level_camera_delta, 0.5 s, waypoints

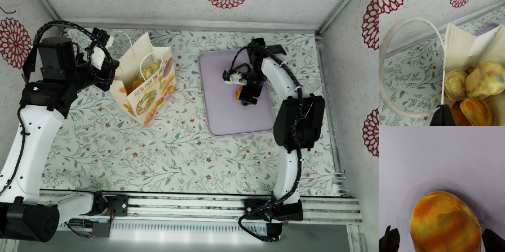R 245 841 396, 0 100 -4, 34 4 94, 92. L -212 599 372, 43 60 68, 84 2 -55, 2. Camera 874, 1 96 29, 100 -1 0

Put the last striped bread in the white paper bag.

R499510507504500501501 L500500500500500500498
